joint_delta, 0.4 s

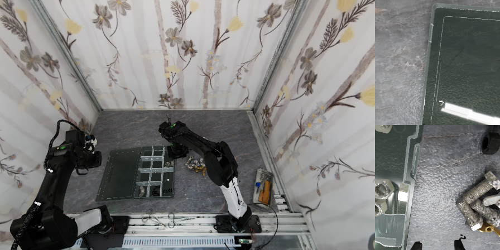R joints 43 121 106 -75 2 30, 297 -28 96, 1 -3 -100, 23 -97 3, 25. L joints 16 67 59 -64 3 5, 238 365 162, 32 5 -95, 16 -99 0, 20. Camera -130 -74 887, 64 0 -77, -1 -100 0

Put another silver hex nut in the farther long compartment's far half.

R403505533498479329501 L500500500500500500499
